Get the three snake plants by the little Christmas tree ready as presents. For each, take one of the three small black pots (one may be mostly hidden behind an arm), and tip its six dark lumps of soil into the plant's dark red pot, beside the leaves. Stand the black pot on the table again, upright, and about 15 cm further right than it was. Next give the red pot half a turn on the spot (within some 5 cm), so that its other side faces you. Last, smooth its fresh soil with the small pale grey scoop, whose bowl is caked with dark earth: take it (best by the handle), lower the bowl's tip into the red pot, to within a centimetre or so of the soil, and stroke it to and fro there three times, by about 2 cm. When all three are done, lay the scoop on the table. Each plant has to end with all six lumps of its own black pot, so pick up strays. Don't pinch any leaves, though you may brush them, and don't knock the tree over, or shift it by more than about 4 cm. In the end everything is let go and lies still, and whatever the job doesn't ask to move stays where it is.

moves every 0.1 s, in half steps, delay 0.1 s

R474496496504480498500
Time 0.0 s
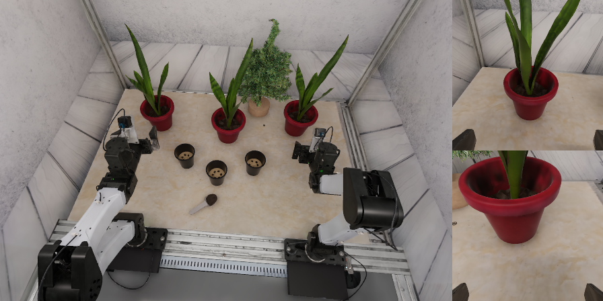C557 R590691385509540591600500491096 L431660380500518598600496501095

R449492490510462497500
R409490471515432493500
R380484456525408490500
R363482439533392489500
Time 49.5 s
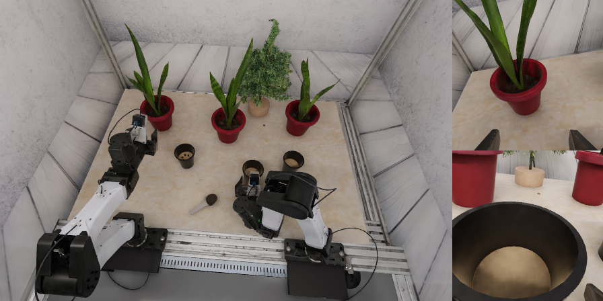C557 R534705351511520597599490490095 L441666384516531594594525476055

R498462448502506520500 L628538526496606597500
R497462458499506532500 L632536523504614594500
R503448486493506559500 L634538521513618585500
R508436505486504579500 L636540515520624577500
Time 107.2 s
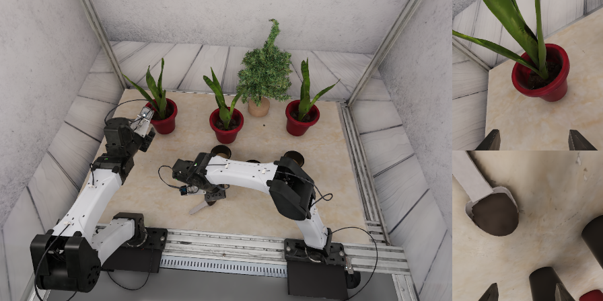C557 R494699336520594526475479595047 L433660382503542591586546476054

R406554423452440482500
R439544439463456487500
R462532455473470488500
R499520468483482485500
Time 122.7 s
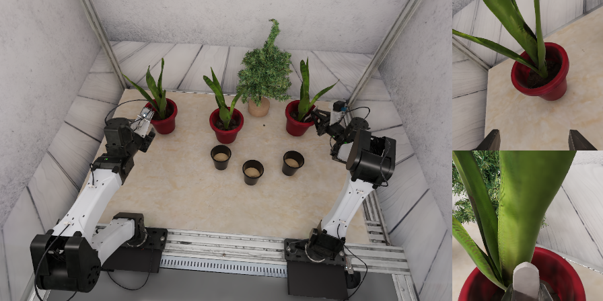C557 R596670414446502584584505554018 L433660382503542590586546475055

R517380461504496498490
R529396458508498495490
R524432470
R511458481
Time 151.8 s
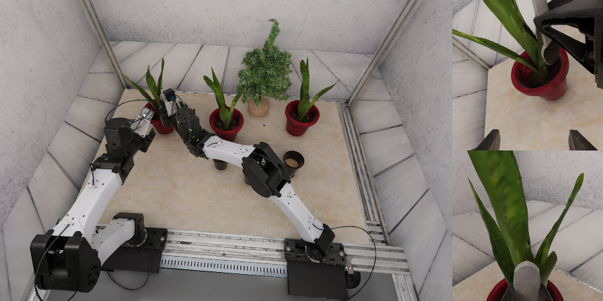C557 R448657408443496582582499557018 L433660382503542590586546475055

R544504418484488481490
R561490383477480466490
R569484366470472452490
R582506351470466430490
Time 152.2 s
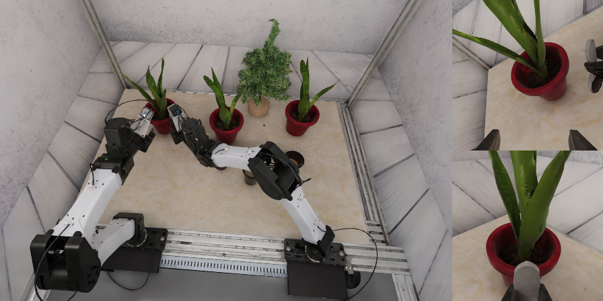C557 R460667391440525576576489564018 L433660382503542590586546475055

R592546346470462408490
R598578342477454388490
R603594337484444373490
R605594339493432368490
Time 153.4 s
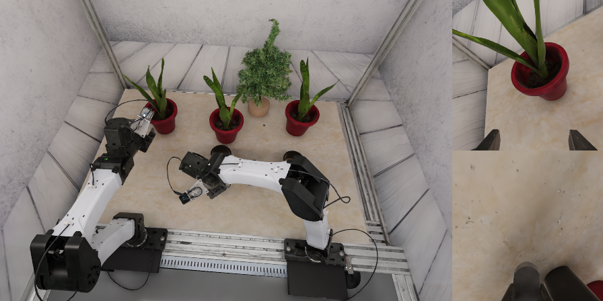C557 R495702340499597525434480573018 L433660382503542590586546475055

R545562466480444453490
R526546478488468473490
R517540485493482485490
R517532485495490488490
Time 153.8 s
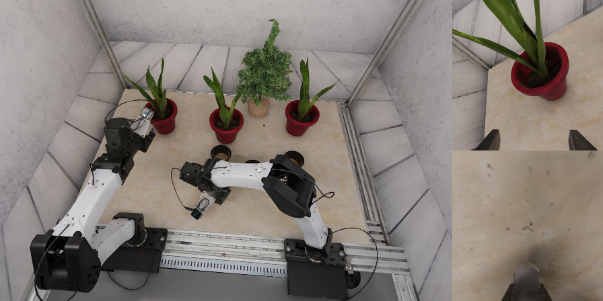C557 R498711337509598520419496558018 L433660382503542590586546475055

R521528484495494488490
R523520484495496488490
R521514484495496488490
R521510486495496488540
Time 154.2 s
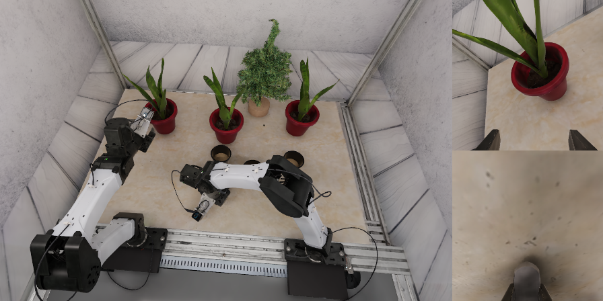C557 R498713337509598520418496558018 L433660382503542590586546475055

R521510486495496488540
R521510486495498488531
R521510486495498490506
R521508486495498490500
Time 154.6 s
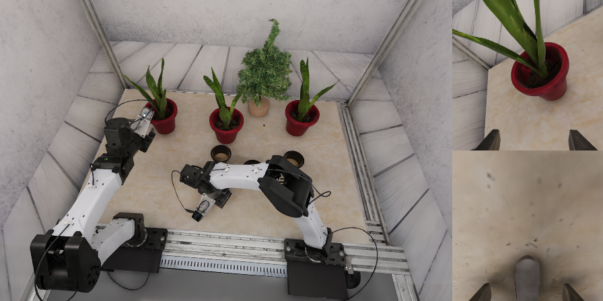C557 R499714337510598519418498557061 L433660382503542590586546475055

R519506488495498492500
R513502493498498494500
R508500495
R504500498
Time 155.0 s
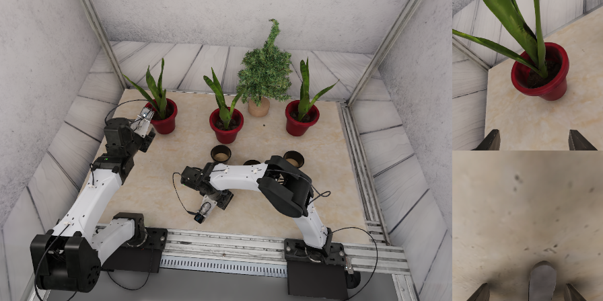C557 R501714336513597518417501556061 L433660382503542590586546475055

hold
hold
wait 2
R506486498498502496500
R513472493495502492500
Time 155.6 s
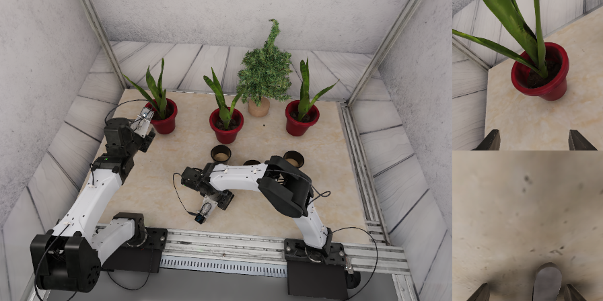C557 R502714335515597517417503556061 L433660382503542590586546475055

R515440493495502492500
R510410495498502494500
R498386500500502502500
R492370503502502506500
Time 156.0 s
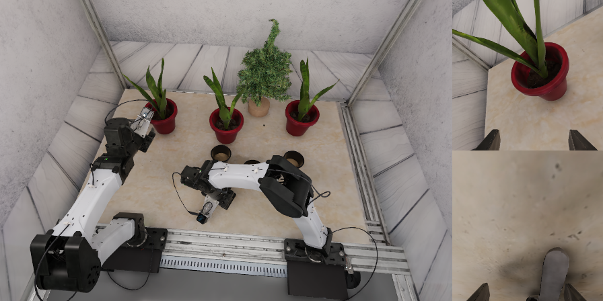C557 R503708334520597515418509556061 L433660382503542590586546475055

R487384507505502512500
R483406507507502513500
R490440505505502510500
R494460502503502508500
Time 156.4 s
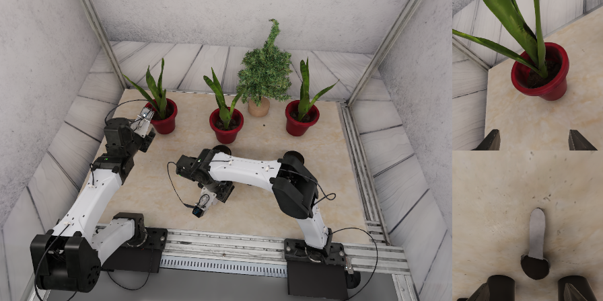C557 R501696335517597516417505556061 L433660382503542590586546475055

R494468502503502508500
R492468505505502510500
R490468505505502510500
R490470505505502510500
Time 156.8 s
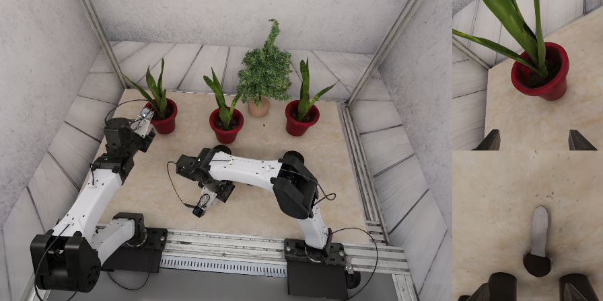C557 R502695335517597516417506556061 L433660382503542590586546475055

R490472505505502510500
R492478505503502508500
R494488502
hold
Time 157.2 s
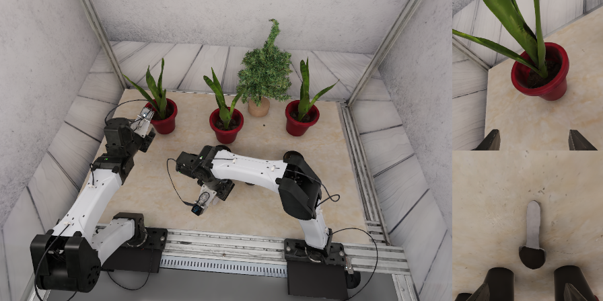C557 R500691336513597518417501556061 L433660382503542590586546475055

hold
R502504500
R502504500
R502504500
R502504500
R502504500
R500504500
R500504500
R500504500
R500504500
R500504500
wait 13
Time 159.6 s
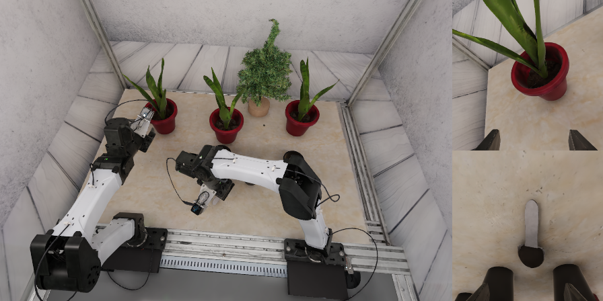C557 R500692336514597518418501557061 L433660382503542590586546475055

hold
hold
hold
hold
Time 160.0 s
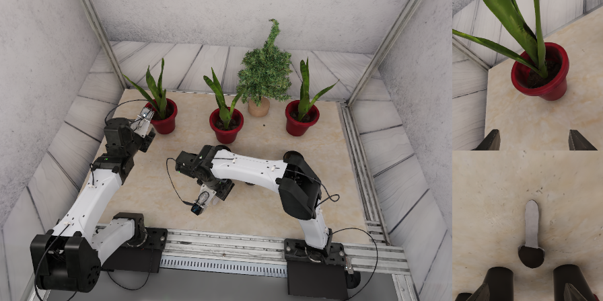C557 R500692336514597518418501557061 L433660382503542590586546475055

done
